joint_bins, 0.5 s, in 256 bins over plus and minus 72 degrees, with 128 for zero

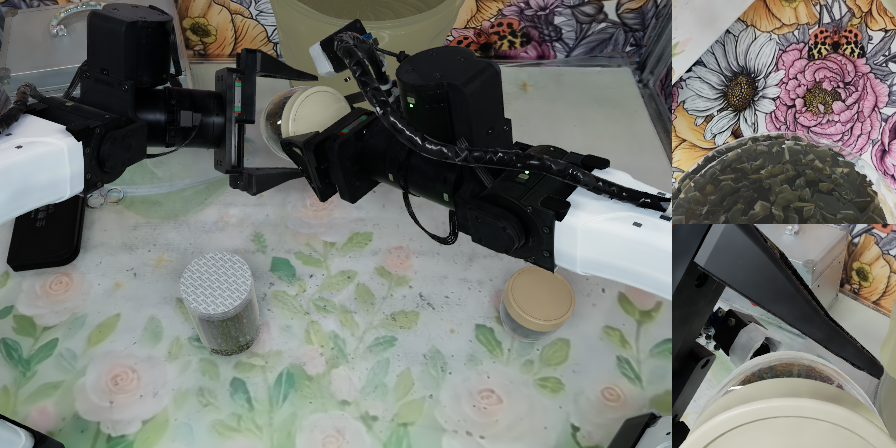R joints 46 78 58 -1 0 1, 308 10 278, 66 66 -35, 71 -71 0, 78. L joints -22 86 60 -1 51 -111, 328 29 260, 23 -93 -28, 70 -4 71, 94. Camera -120 -3 704, 58 -1 -81, 0 -100 1

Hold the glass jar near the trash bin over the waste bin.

128 128 128 128 128 128 164 126 128 128 129 126 127 166
